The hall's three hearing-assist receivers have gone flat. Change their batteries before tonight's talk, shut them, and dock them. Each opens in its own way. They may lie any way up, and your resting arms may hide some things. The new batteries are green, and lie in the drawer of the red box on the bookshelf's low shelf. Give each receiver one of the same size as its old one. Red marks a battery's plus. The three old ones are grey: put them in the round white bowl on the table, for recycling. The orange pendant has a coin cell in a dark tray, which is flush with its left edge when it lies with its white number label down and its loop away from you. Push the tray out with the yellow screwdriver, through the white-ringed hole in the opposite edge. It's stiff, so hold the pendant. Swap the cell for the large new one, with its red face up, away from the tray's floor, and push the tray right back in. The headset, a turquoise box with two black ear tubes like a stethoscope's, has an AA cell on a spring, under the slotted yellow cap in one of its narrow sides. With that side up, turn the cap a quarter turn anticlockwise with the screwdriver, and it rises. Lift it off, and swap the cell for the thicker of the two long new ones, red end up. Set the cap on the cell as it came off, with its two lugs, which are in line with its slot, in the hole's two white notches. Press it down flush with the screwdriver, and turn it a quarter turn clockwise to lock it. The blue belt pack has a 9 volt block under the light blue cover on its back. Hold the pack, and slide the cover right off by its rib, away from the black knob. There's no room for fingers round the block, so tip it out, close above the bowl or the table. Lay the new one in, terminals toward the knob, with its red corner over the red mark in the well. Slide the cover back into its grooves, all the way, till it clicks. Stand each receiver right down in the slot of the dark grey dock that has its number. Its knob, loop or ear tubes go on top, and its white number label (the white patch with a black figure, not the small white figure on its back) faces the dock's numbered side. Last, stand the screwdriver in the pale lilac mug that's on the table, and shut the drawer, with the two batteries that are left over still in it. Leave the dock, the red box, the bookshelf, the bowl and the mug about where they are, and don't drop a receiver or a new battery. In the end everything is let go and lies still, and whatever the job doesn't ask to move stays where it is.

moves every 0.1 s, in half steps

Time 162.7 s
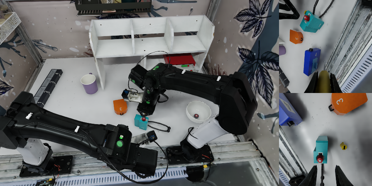C550 R501652350483598505530501596031 L481646311503584553541548422019

R502510472
R505512478
R505510484
R507508490
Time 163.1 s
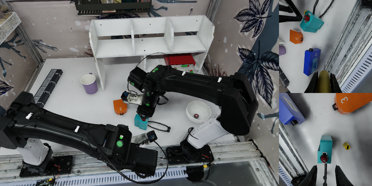C550 R500652348484599504529501596031 L481646311503584553541548422019

R505506490
R504506492
R504506492
R504506494
